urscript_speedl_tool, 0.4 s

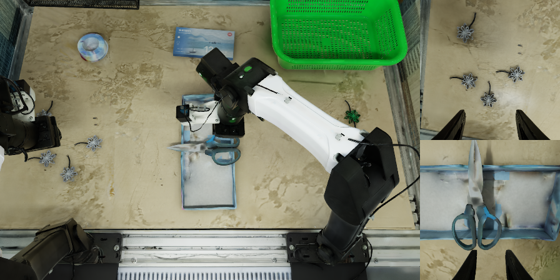R 37 747 277, -16 99 -1, -1 1 100, 31. L -374 716 240, -6 96 27, 98 0 20, 61. Camera 870, 1 95 31, 100 -1 0

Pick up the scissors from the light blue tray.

speedl(in_tool([-0.030, 0.022, 0.056, -0.01, 0.01, -0.02]), a=5) # right
rq_move(175) # right
speedl(in_tool([0.002, 0.045, 0.055, 0.16, -0.17, -0.72]), a=5) # left
rq_move(61) # left
